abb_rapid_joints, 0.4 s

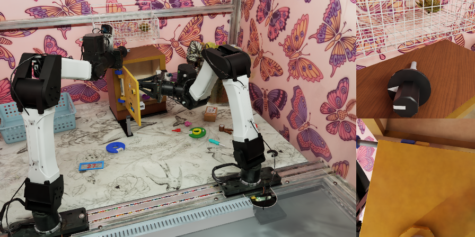R joints 17 113 51 68 -46 88, 422 -47 211, 45 89 9, 14 3 -99, 22. L joints -30 104 80 18 0 0, 495 20 315, 86 -49 -11, -50 -87 0, 13. Camera -685 148 715, 82 -26 -51, -30 -95 0
T_ROB_R: MoveAbsJ [17.3,112.8,51.3,67.9,-46.2,88.0], vmax, fine, tool0;
T_ROB_R: g_MoveTo 21.8;
T_ROB_L: MoveAbsJ [-30.3,103.9,79.7,17.6,-0.1,0.4], vmax, fine, tool0;
T_ROB_L: g_MoveTo 12.8;

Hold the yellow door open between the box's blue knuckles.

T_ROB_R: MoveAbsJ [17.3,112.8,51.3,67.9,-46.2,88.1], vmax, fine, tool0;
T_ROB_R: g_MoveTo 0.0;
T_ROB_L: MoveAbsJ [-30.2,104.9,76.5,18.5,0.0,0.7], vmax, fine, tool0;
T_ROB_L: g_MoveTo 6.3;
